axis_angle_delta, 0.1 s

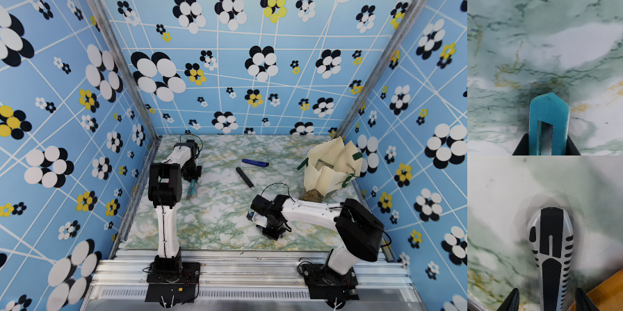R 156 -94 19, -3 -4 -100, 91 -42 -1, 46. L 420 288 18, -3 0 -100, -1 -100 0, 27. Camera -120 71 885, 64 0 -77, 1 -100 0

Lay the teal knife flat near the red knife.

right position: 0.6 0.7 -1.0; rotation: 0.80 -0.54 -0.24 2.1; gripper: 4.7
left position: 0.3 0.1 -0.6; rotation: -0.25 -0.96 0.11 1.0; gripper: 1.2
